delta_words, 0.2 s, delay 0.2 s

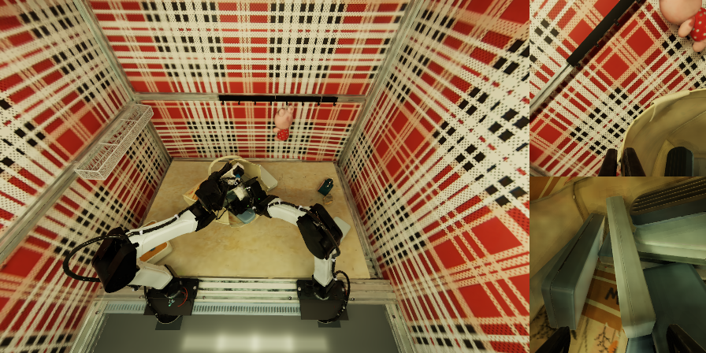R -148 758 459, -78 56 28, 52 32 79, 68. L -147 557 519, 15 -7 99, 71 71 -6, 5. Camera 895, 1 77 64, 100 -1 0

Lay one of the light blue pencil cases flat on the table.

R left 23 down 25 away 23 tipaway 5 ccw 8 tipright 3 close 1 L right 7 down 8 near 2 tipnear 1 cw 1 tipleft 1 close 5
